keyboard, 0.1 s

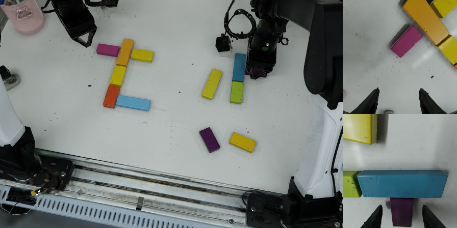R 223 698 477, 0 100 -2, 18 2 98, 53. L -232 629 528, -1 100 0, 54 0 -84, 54. Camera 720, 0 90 43, 100 0 0

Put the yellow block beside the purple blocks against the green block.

R> r5 L> x1
